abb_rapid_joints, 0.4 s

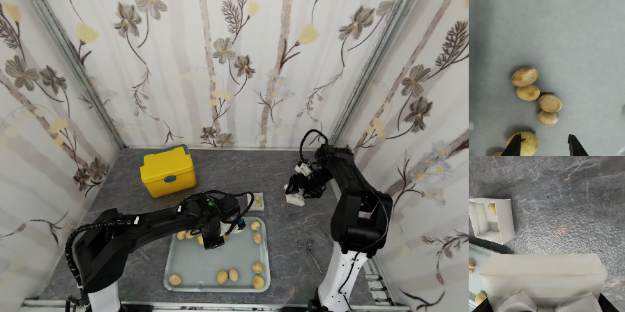R joints -10 118 101 -76 -25 -11, 391 -296 116, 2 43 -90, 0 -90 -43, 72. L joints -51 110 80 -59 2 20, 224 22 57, 0 -2 -100, -96 -29 0, 38. Camera -44 -50 803, 68 0 -73, 1 -100 1
T_ROB_R: MoveAbsJ [-9.8,118.1,100.8,-75.9,-24.9,-10.5], vmax, fine, tool0;
T_ROB_R: g_MoveTo 71.9;
T_ROB_L: MoveAbsJ [-51.1,110.4,80.4,-58.6,1.7,20.3], vmax, fine, tool0;
T_ROB_L: g_MoveTo 38.5;

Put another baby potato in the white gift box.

T_ROB_R: g_MoveTo 69.2;
T_ROB_L: MoveAbsJ [-51.1,113.5,76.4,-53.3,1.5,19.5], vmax, fine, tool0;
T_ROB_L: g_MoveTo 39.1;
